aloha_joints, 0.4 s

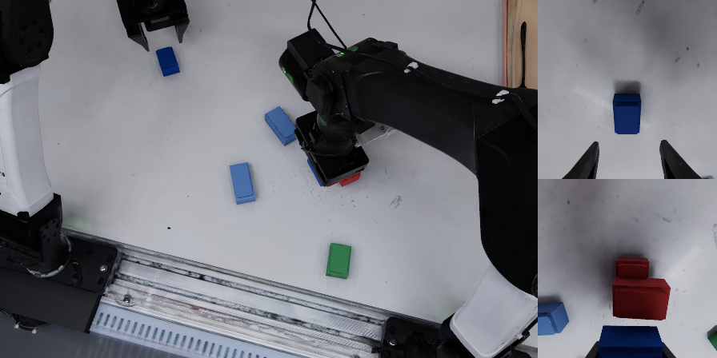R joints 46 104 70 -54 2 96, 231 -68 63, 3 4 -100, -78 -63 -5, 47. L joints -6 122 98 -66 0 -40, 403 257 69, -1 0 -100, 55 -84 -1, 52. Camera -97 -71 720, 40 11 -91, 25 -97 -1
[-0.101, 2.133, 1.715, -1.157, 0.002, -0.690, 0.59, 0.805, 1.808, 1.220, -0.936, 0.030, 1.673, 0.52]

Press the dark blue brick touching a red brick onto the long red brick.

[-0.101, 2.133, 1.715, -1.157, 0.002, -0.690, 0.58, 0.804, 1.837, 1.214, -0.935, 0.037, 1.681, 0.36]
